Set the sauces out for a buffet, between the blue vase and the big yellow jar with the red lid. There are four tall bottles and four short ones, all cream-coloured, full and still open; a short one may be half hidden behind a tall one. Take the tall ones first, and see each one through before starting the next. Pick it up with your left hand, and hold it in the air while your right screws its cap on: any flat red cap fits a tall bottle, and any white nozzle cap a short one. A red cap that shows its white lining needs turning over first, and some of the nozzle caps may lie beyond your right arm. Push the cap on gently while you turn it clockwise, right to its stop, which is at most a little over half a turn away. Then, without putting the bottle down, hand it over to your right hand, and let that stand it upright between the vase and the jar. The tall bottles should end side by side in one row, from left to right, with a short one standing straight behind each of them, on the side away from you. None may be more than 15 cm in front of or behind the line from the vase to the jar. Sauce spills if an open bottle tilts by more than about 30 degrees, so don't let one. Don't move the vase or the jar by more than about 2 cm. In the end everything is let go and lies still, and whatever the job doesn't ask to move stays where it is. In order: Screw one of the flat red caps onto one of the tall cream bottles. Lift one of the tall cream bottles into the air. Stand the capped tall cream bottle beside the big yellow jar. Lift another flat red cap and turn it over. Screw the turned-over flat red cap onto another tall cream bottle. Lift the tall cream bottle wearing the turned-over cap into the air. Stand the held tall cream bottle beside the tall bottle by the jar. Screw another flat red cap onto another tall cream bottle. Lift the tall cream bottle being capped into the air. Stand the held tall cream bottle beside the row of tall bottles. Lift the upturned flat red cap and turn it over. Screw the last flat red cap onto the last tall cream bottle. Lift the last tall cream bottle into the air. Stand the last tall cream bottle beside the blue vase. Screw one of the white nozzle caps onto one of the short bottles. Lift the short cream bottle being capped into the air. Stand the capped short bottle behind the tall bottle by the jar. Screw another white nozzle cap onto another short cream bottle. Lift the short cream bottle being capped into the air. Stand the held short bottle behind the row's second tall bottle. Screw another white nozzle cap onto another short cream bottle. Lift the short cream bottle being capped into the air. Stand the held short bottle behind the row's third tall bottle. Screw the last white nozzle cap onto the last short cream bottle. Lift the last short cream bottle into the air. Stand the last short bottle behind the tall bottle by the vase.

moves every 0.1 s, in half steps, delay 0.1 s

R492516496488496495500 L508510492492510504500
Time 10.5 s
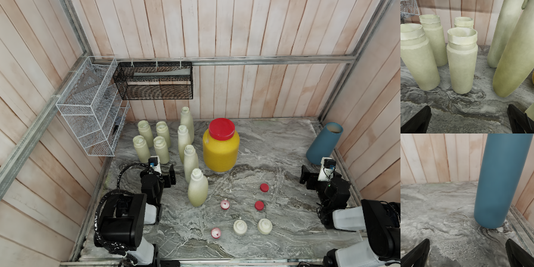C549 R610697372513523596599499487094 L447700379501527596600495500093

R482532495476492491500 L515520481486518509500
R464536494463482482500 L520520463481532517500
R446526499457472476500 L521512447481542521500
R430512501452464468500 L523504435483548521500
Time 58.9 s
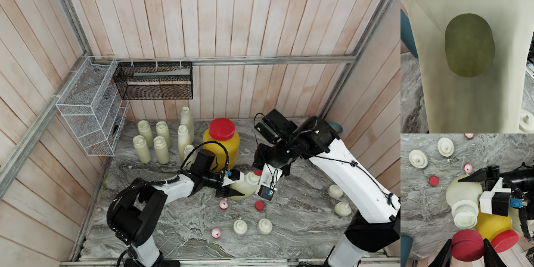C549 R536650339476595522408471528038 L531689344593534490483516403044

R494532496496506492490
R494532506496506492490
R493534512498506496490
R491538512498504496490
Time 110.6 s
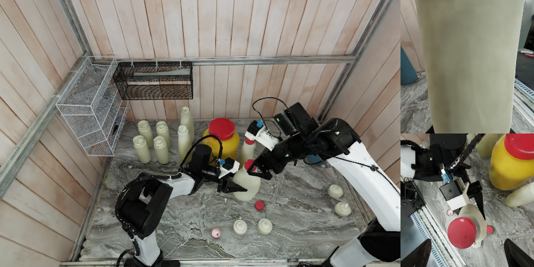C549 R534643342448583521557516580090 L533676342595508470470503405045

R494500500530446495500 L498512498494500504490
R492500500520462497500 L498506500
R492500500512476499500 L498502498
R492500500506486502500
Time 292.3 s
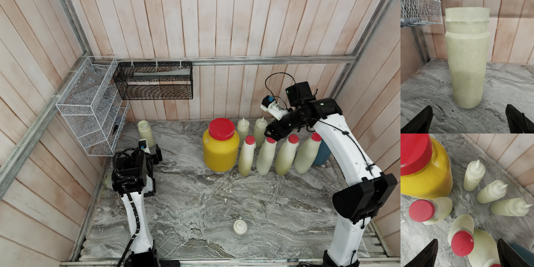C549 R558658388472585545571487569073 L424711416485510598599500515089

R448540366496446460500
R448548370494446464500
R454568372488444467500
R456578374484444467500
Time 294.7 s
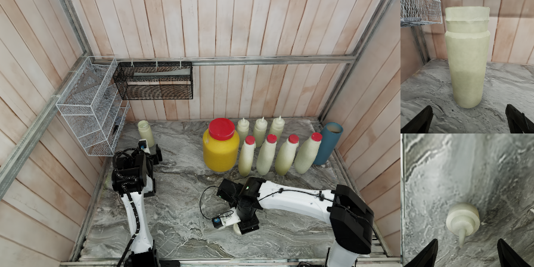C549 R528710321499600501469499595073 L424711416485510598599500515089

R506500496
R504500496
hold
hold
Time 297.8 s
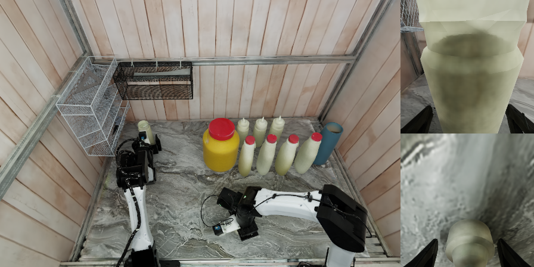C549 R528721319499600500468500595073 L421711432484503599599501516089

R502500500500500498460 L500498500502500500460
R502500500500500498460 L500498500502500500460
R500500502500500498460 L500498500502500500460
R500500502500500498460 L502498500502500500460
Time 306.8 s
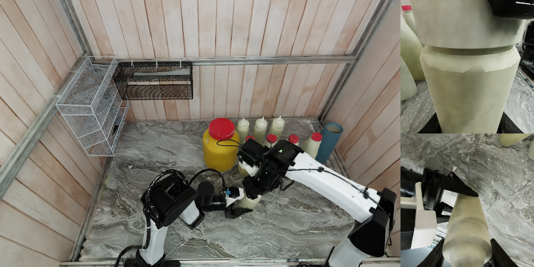C549 R537677335491599509590504544054 L538700337599510507506508401057

R500508496494512500490 L495500524504486502490
R500508494492514500490 L497500520502488502490
R498508492492516500490 L497502518500490502490
R500510492490518500490 L497502514498492502490
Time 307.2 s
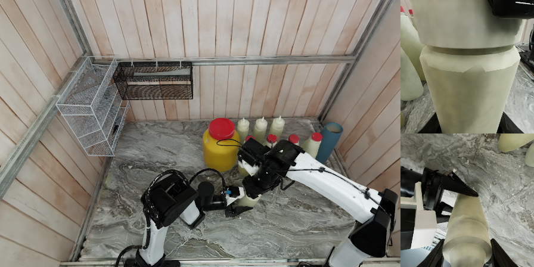C549 R538677336491599511588503547054 L538700338599510510509510401057

R498510492490518500490 L497502512498492502490
R498510492490518502490 L497504512498492502490
R494498496494518506490 L492532508488492511490
R490488500498518510490 L486560503479492519490
R490488500498518510516 L486560503479492519490
R490488500498518508516 L486558503479492519490
R492490498496518508515 L486558503479492519490
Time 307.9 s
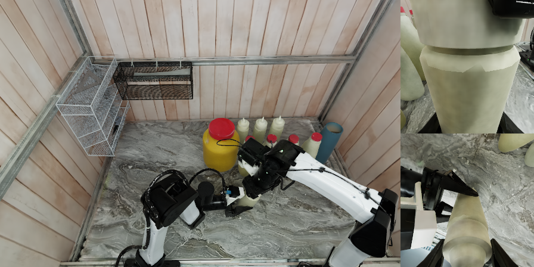C549 R538677336491599510590504544062 L537700340598510514513512402057

R488488501500504508500 L493564472475510517490
R488488503504496506500 L499576446471524519490
R490488506506492504500 L503582434469530520490
R490488506506492504500 L501582434469530520490
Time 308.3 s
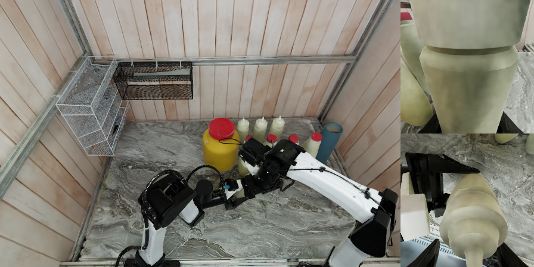C549 R538677335490599508593506536069 L536697347596508528526515405057

R496474502504492504524 L502560450471526511490
R502460498502492506524 L502528464476522499490
R496438506511478514512 L503488480481518487490
R491426512519464519500 L504460492487516477490
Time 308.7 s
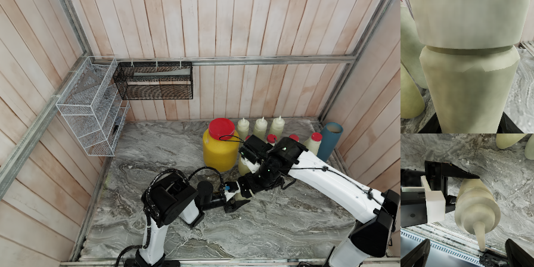C549 R537673335487599510592508538093 L536701346596512525524508403057

R493422522533448526500 L506462490491516480490
R497420528544438532500 L505476488493516486490
R498440532550432532500 L509490480496518494490
R492464536553430529500 L509500478496518498490
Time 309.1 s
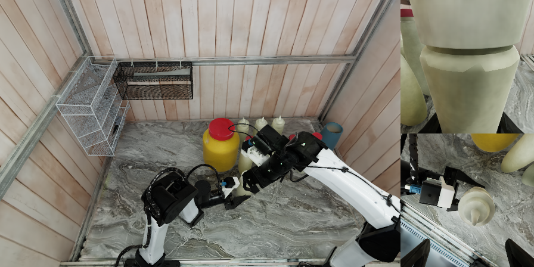C549 R537662338472594519581513558093 L535696347596503526526503403057

R480504541549436522500 L509504478496518500490
R470526549549442520500 L509506478496518500490
R464554546539454514500 L509506478496518500490
R462570542531466511500 L507506480496516502490
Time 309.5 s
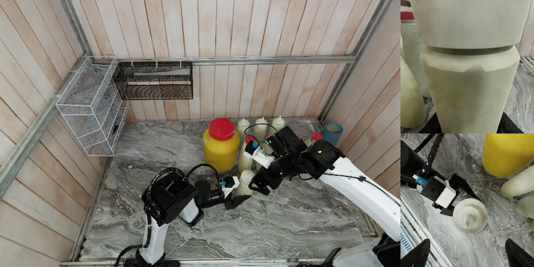C549 R538665342458587525561507579093 L536695347597502525525503403057

R463564532520476509500 L505506482498514502490
R469554526516484509500 L503504486498510502490
R475536519512490509500 L502506492498506502490
R481534513506494506500 L500506496
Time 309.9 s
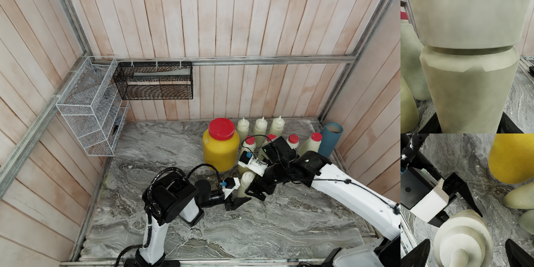C549 R536678344455586525552503585093 L536695345598502518518502402057

R484520509504496506500 L500506500
R486514507504496504500 L500506502
R488512505502496504500 L500504504
R488512505
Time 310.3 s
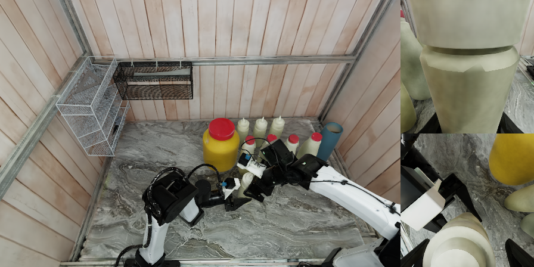C549 R535680345454585526552502585093 L536696344598503517517501402057

R490510504
R490512502
R490512502
R490512502
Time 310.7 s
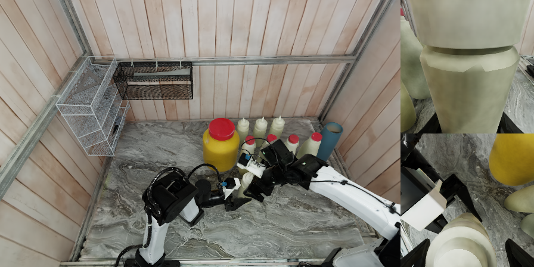C549 R535680345454585526552502585093 L537696344598503518518501402057

R492508504
R494504504
R496502502
hold
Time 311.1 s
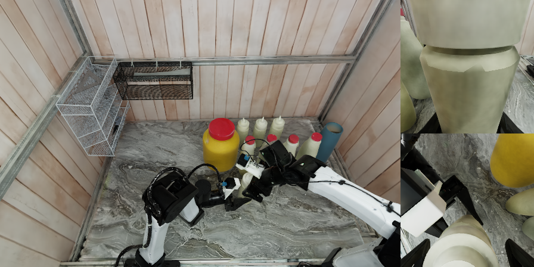C549 R534681345453584526551502586093 L537696344598503518518501402057

hold
hold
hold
R500500500500500500460
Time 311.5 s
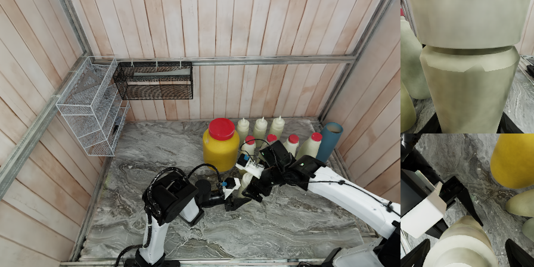C549 R534681345453584526551502586093 L537696344598503518518501402057

R500500500500500500460
R500500500500500500460
R502500500500502498460
R502500502500502498460
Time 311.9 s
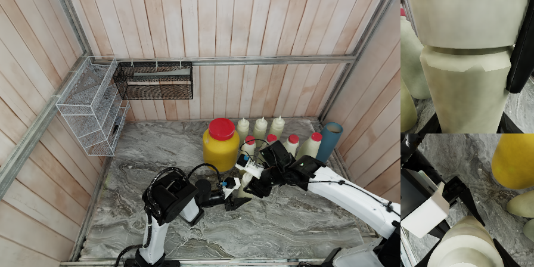C549 R534681345452584525550503587058 L537696345598503518518501402057

R504500502500502498460
R502496504502502500490 L498506498498500502490
R498492504504500502490 L498514496496500504490
R498490506 L498516496494500504534
R496488506 L498520496494500504534
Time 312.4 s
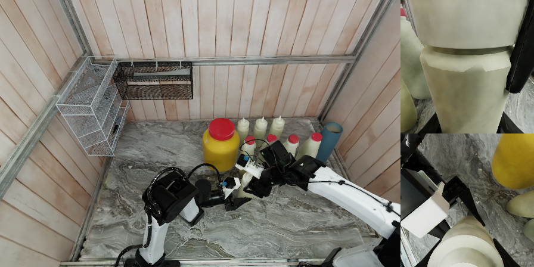C549 R534681345452584525550503587058 L537696345598503518518501402059

R496486506506500504490 L496520496494500506529
R494484506506500504490 L496522496492500506500
R518472503504502500490 L494520494494500504500
R540462500502504498490 L490518492494502504500
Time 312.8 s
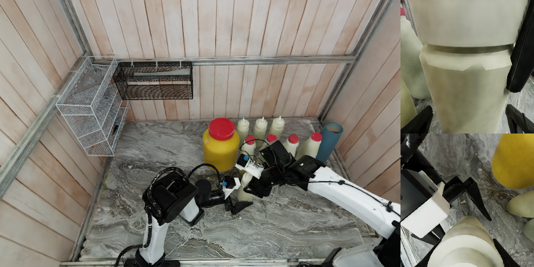C549 R534681345452584525550503587057 L537696345598503518518501402089

R566426505502516496490 L488518491494502504500
R585388512506528498490 L483516489494502504500
R587348522516538501490 L481516487494502504500
R591338524518546501490 L481512485496502504500
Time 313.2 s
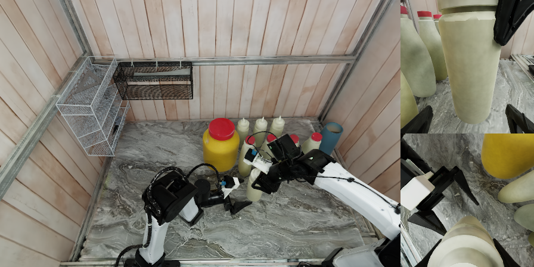C549 R544671348457585530559501581057 L535697345598504519519500402089

R593344524518552501490 L481508487
R597350525518554501490 L481504485
R602358535518558503490 L481500485
R602362543518558507490 L481496485
